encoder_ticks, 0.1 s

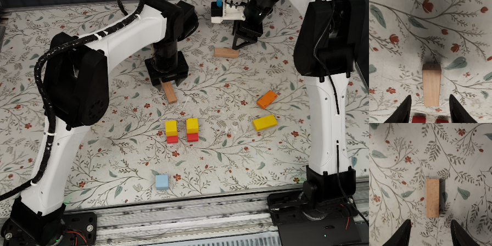R joints 5 139 127 -73 -18 -73, 483 -203 71, 4 33 -94, 98 -19 -3, 51. L joints -39 138 122 -74 0 -52, 361 10 42, -1 1 -100, 23 -97 -1, 51. Camera -114 11 708, 46 -5 -88, -10 -100 0
2110,3626,3496,1214,1841,1221,51,1604,3621,3436,1204,2050,1452,51

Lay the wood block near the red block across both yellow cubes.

2110,3626,3496,1214,1841,1221,50,1604,3622,3402,1245,2049,1452,50
